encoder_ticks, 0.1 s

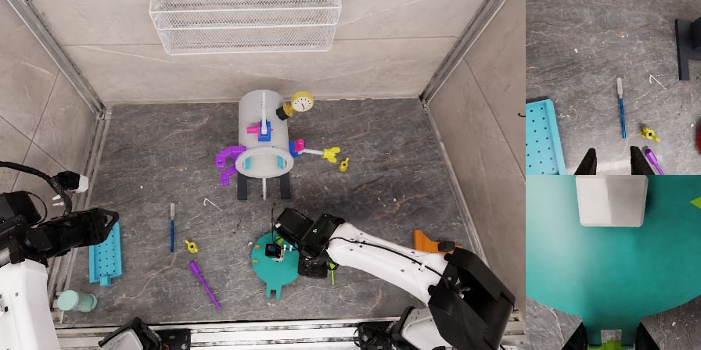R joints 50 97 58 -53 2 -30, 181 -103 36, -1 -5 -100, 98 -18 0, 37. L joints 33 66 62 -63 30 20, 259 365 205, 55 -25 -80, 0 -95 30, 24. Camera 33 30 838, 45 -2 -89, -4 -100 0
2616,3147,2704,1444,2070,1702,37,2419,2800,2754,1329,2385,2280,24

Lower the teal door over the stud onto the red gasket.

2612,3155,2689,1466,2066,1693,26,2419,2800,2754,1329,2385,2280,24
